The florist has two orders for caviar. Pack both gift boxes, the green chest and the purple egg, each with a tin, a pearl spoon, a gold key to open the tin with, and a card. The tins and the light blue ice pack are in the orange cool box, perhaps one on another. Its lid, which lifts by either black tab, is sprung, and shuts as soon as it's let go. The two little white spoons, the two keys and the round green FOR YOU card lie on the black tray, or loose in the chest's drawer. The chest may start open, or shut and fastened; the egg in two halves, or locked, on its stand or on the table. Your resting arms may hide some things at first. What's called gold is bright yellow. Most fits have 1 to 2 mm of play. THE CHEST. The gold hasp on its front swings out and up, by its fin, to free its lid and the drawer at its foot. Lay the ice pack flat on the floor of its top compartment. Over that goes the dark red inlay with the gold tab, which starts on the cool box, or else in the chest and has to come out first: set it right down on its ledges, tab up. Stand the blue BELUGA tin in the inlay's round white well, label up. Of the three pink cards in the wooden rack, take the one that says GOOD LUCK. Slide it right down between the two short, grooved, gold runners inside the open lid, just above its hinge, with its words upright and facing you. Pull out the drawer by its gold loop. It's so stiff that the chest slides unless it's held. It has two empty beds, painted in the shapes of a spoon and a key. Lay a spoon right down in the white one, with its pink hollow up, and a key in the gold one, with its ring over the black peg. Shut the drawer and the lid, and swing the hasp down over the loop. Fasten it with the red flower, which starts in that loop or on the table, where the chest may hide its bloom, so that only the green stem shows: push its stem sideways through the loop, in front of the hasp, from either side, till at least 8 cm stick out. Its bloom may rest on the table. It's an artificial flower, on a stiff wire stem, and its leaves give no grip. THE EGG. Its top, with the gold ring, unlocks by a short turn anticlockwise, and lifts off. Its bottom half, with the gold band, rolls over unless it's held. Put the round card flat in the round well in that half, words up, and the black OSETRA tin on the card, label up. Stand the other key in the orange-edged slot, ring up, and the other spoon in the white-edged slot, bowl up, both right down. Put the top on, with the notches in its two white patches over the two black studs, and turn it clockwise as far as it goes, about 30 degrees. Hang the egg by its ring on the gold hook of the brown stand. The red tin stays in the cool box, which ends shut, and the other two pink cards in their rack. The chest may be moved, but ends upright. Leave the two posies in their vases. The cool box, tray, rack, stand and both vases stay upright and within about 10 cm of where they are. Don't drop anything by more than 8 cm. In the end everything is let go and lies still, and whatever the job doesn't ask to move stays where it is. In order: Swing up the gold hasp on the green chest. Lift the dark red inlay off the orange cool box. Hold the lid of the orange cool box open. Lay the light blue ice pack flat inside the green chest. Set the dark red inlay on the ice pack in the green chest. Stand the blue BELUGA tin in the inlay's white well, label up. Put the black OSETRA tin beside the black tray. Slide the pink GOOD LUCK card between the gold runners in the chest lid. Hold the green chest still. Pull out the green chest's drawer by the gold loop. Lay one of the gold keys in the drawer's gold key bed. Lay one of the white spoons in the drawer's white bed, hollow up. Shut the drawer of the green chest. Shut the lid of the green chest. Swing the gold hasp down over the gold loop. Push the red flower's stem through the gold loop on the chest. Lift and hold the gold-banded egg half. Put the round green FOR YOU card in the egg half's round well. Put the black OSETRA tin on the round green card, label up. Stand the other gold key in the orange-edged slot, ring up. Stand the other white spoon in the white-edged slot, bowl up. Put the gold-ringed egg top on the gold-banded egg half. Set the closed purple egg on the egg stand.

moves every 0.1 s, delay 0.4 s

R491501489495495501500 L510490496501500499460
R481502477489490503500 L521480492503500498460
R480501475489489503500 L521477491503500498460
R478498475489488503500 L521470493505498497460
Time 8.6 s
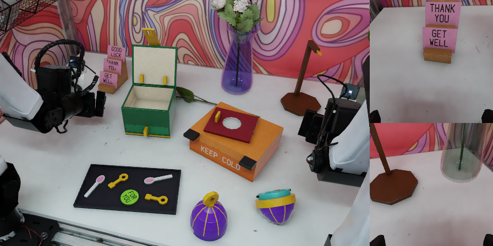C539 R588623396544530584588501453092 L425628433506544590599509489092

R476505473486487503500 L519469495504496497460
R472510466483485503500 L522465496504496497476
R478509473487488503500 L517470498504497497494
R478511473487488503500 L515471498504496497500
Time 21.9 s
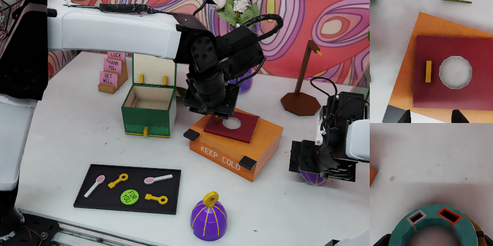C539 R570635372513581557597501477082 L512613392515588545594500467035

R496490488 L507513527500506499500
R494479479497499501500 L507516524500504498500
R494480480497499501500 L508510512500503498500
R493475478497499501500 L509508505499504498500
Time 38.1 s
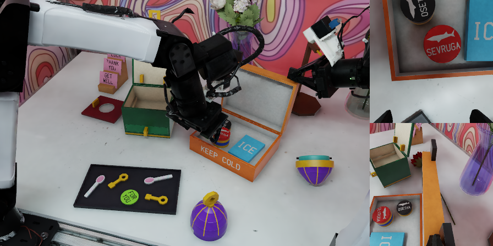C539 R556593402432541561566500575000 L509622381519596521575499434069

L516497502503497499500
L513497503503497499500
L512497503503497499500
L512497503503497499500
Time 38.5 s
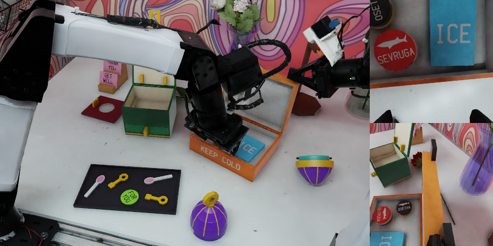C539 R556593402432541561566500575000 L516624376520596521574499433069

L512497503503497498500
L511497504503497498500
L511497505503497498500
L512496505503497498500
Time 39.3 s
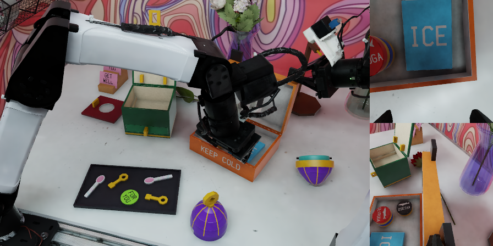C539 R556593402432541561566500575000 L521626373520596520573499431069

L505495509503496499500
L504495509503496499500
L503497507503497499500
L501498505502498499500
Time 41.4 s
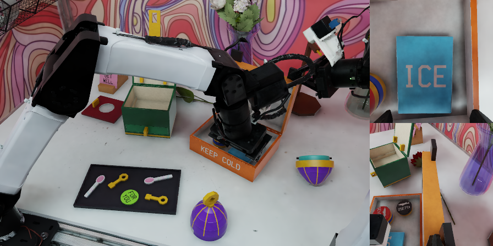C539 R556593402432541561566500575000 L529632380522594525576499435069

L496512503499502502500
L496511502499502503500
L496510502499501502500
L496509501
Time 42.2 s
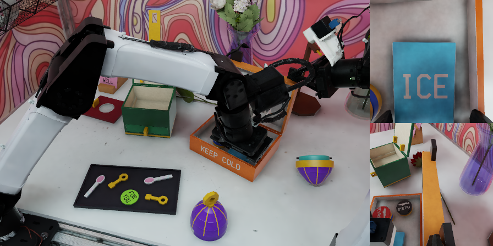C539 R556593402432541561566500575000 L529634381522594525576500435069

L497506500
L499501499
hold
hold
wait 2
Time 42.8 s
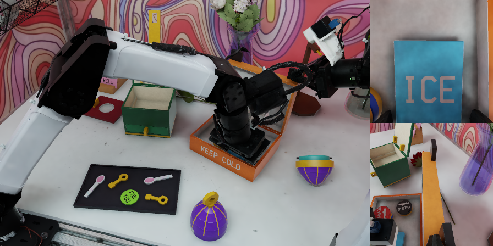C539 R556593402432541561566500575000 L528636381521595525576501434069

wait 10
L499500499500501501460
L499500499500500501460
L499500500500500500460
L500499500500500500460
L500499500500500500460
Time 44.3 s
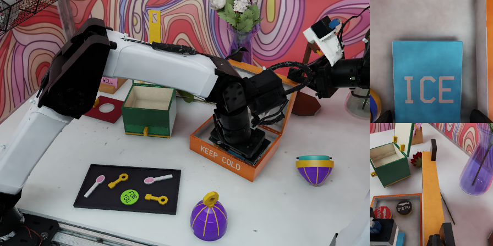C539 R556593402432541561566500575000 L528636381521595524575500434056

hold
hold
hold
hold
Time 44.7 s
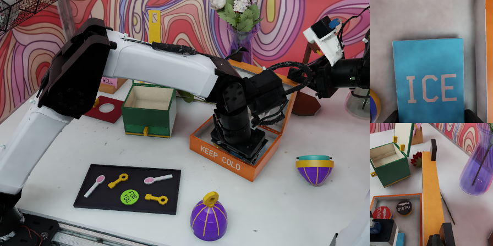C539 R556593402432541561566500575000 L528636381521595524575500434056

L498490500
L497480499500500501490
L497471499500501501490
L498462499
L496456503500506500490
L494451508501511499490
L484452516502515498490
L475452523502517498490
L477456523502516496490
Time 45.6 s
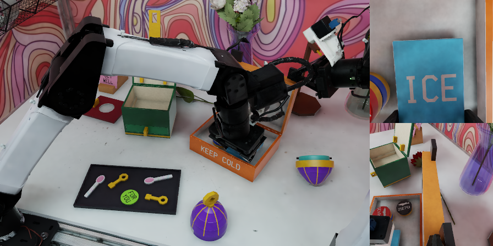C539 R556593402432541561566500575000 L526631380516596522574503432056

L475464523502517496490
L473475522502519497490
L472481521502519498490
L472481523502519497490
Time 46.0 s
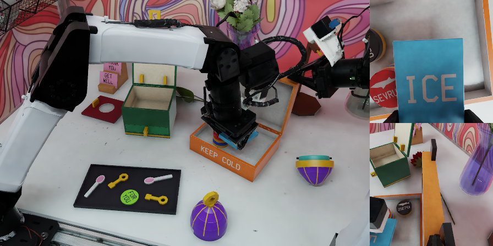C539 R556593402432541561566500575000 L519622385516597518564503423056

L472479524502519496490
L473479523502519496490
L472478524502519496490
L471479523502520496490
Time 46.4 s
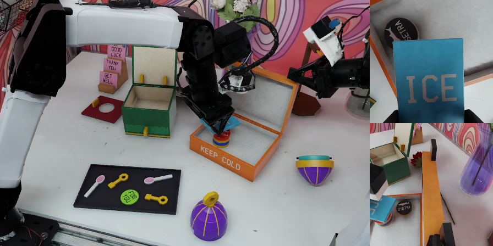C539 R556593402432541561566500575000 L507620392515598513550504414056

L471480521502520497490
L470480521502520497490
L469479521502521497490
L470479520502520497490
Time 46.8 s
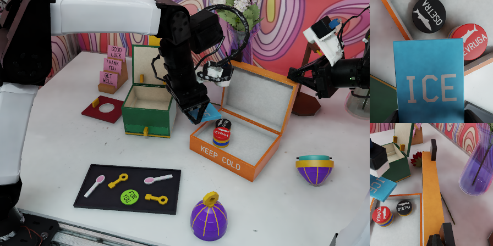C539 R556593402432541561566500575000 L495618401515599507534502406056

L469479521502520497490
L470478521502520497490
L474477521503519496490
L477480522503518497490
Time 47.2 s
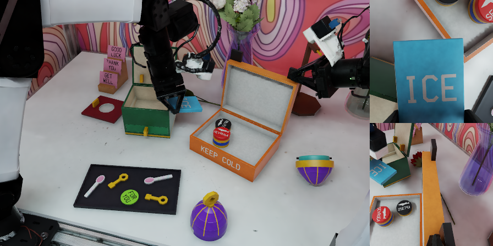C539 R556593402432541561566500575000 L483617408514599503518500402056

L480486519503517498490
L483491517502515498490
L488496514501512499490
L492500512500510499490
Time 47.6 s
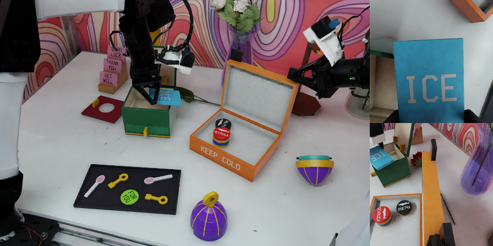C539 R556593402432541561566500575000 L474614414513599500505500400056

L495502511501509499490
L496502510501507498490
L497502511501505498490
L497503511501504499490
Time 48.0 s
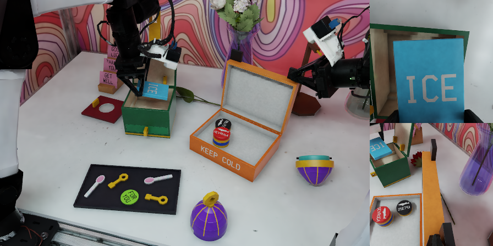C539 R556593402432541561566500575000 L468612418512599499492500400056

L498504511501504499490
L498503511501504499490
L498500510501503499490
L500498509
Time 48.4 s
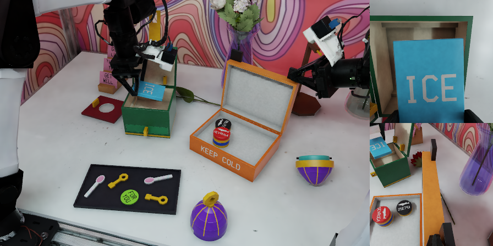C539 R556593402432541561566500575000 L466614419511599498486500401056

L501497508
L502497507
L502497507
L502497507
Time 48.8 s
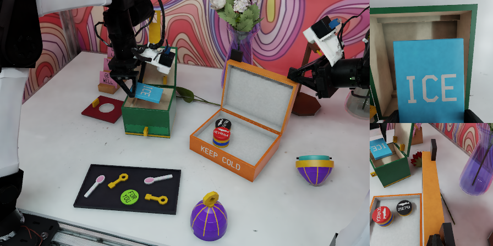C539 R556593402432541561566500575000 L464615420510599497483499402056

L502498506
L502499503
L502500501
L502500501
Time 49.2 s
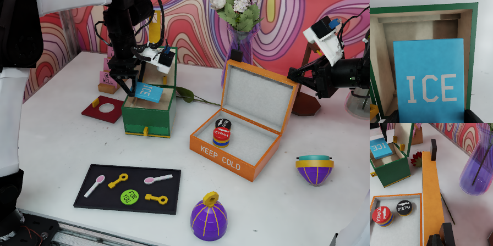C539 R556593402432541561566500575000 L465615421510599498482500402056

L502500501
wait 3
L503509501
L504518502502500499490
L503526500
L501528498
L502519500
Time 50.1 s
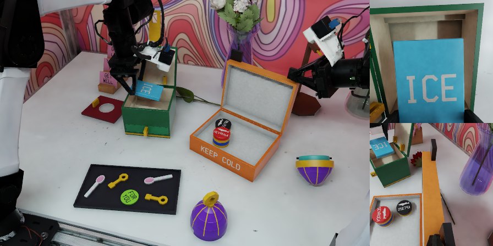C539 R556593402432541561566500575000 L465615422511599498482500402056

L503513501
L503512500
L502511498
L501510497500500500490
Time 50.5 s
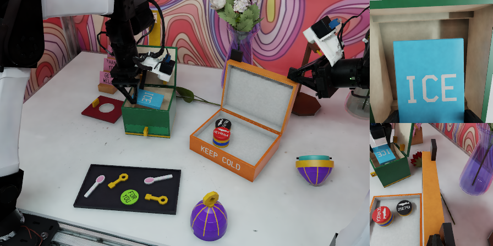C539 R556593402432541561566500575000 L465623422511599498482500402056

L501507497
L500509496
L500511494
L499513493
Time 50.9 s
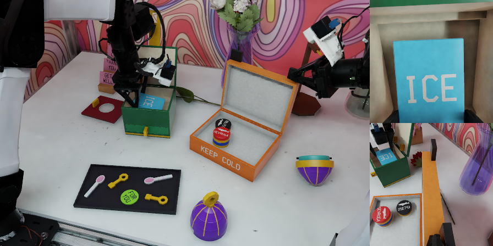C539 R556593402432541561566500575000 L465626423512599500482502402056

L499509494
L500506495
L501503496
L500503495
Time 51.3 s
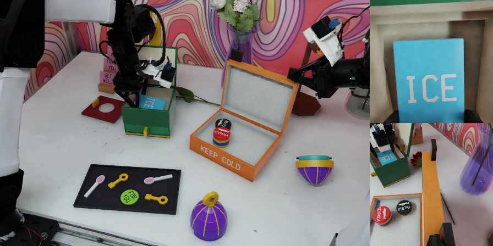C539 R556593402432541561566500575000 L465628423512599499483502402056

L500503495
L500503495
L500503495
L500502496
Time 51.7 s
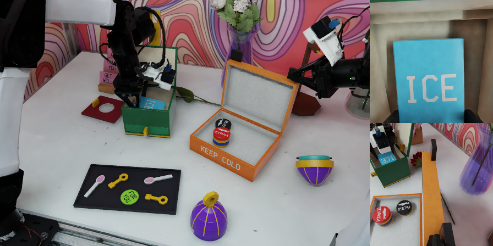C539 R556593402432541561566500575000 L465629423512599500483502402056

L499501498
L498500499
L497499499
L497499499
L497499499
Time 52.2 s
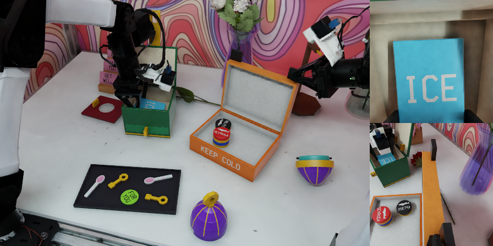C539 R556593402432541561566500575000 L466630422513599499483501402056

L498499499
L498499499
L498499499
L498499499
L498499499
L498499499
L498499499
L498499499
L498499499
L499499499
L498499499
hold
L499499499499500501514
L499499499499500501507
L499499499499500501505
hold
L501499501
L502499502
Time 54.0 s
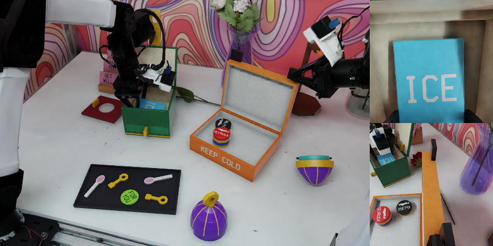C539 R556593402432541561566500575000 L465630422512599499483501401065

L502499502
L502499502
L502500502
L501485501500500499500
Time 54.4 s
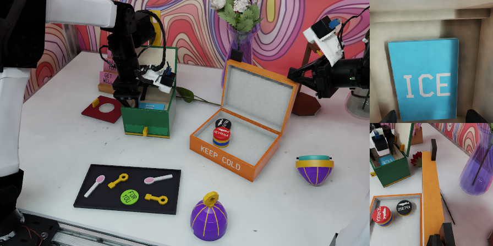C539 R556593402432541561566500575000 L465630421511599498483500402062

L501470500
L503457501
L503453501
L495467501501492496500
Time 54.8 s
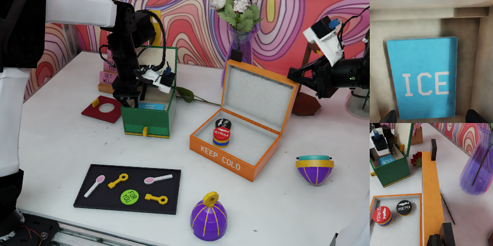C539 R556593402432541561566500575000 L464629420510600497483499402062

L486484502502484494500
L478498502501477493500
L478499509504473490500
L483498515507473488464
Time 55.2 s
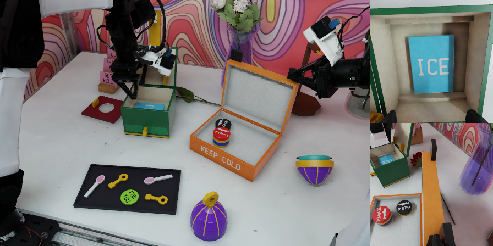C539 R556593402432541561566500575000 L465614422511599501485502401062

L487499516508473487464
L488500518509473486482
L488502519509473486500
L487503520509473486500
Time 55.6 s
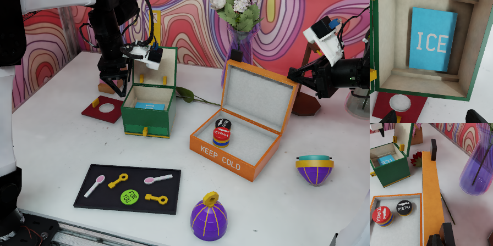C539 R556593402432541561566500575000 L455615421512599503506502400044

L487503521509473486500
L486504522510473486500
L485504522510473487500
L485505522511473487500
